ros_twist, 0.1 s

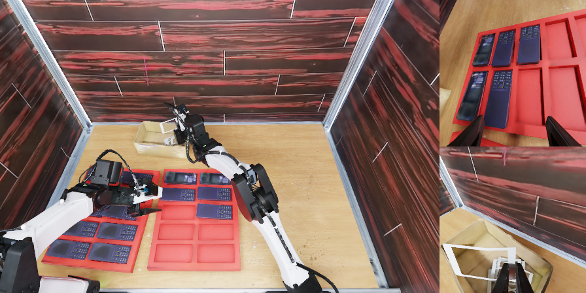R 596 92 157, 79 54 -28, 55 -83 -5, 6. L 283 135 125, 23 -74 -63, -96 -6 -28, 65. Camera -109 -79 879, 63 1 -77, 0 -100 -1

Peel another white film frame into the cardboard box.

right_twist: {linear: {x: 0.009, y: 0.007, z: -0.106}, angular: {x: -0.06, y: 0.13, z: 0.02}}
right_gripper: {position: 0.000}
left_twist: {linear: {x: 0.000, y: 0.000, z: 0.000}, angular: {x: 0.00, y: 0.00, z: 0.00}}
left_gripper: {position: 0.064}
